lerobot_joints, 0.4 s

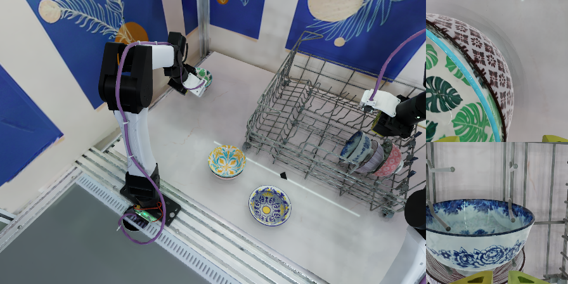R joints 12 128 141 -86 -12 -79, 462 -173 204, 22 27 -94, 97 3 24, 6. L joints 22 108 77 -30 7 114, 431 461 81, 48 7 -88, -88 6 -47, 38. Camera -119 -10 707, 48 31 -82, 54 -84 -1
{"right_j1.pos": 12.2, "right_j2.pos": 128.5, "right_j3.pos": 140.5, "right_j4.pos": -85.7, "right_j5.pos": -12.2, "right_j6.pos": -79.4, "right_grip.pos": 6, "left_j1.pos": 22.2, "left_j2.pos": 107.6, "left_j3.pos": 76.5, "left_j4.pos": -30.3, "left_j5.pos": 6.9, "left_j6.pos": 114.0, "left_grip.pos": 41}

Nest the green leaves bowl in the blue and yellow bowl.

{"right_j1.pos": 12.2, "right_j2.pos": 128.5, "right_j3.pos": 140.5, "right_j4.pos": -85.7, "right_j5.pos": -12.2, "right_j6.pos": -79.4, "right_grip.pos": 5, "left_j1.pos": 22.2, "left_j2.pos": 107.6, "left_j3.pos": 76.6, "left_j4.pos": -30.3, "left_j5.pos": 6.8, "left_j6.pos": 113.7, "left_grip.pos": 0}
